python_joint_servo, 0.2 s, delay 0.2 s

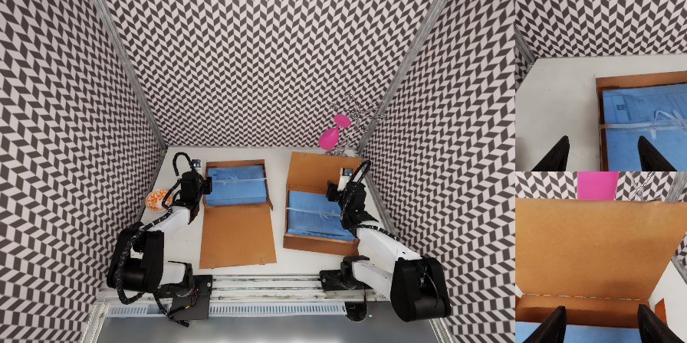R joints 3 58 23 14 9 2, 339 -312 167, 92 -11 -37, -11 -99 2, 62. L joints -9 74 33 17 -8 -1, 393 266 163, 91 0 -41, -2 -100 -4, 62. Camera -172 59 889, 63 -4 -78, -4 -100 2
right.servo_j([0.053, 1.009, 0.397, 0.239, 0.156, 0.035])
right.gripper.move(0.062)
left.servo_j([-0.164, 1.300, 0.581, 0.303, -0.143, -0.020])
left.gripper.move(0.062)

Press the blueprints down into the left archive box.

right.servo_j([0.059, 0.981, 0.686, -0.502, 0.106, 0.023])
right.gripper.move(0.037)
left.servo_j([-0.257, 1.435, 1.000, -0.376, -0.163, -0.007])
left.gripper.move(0.038)
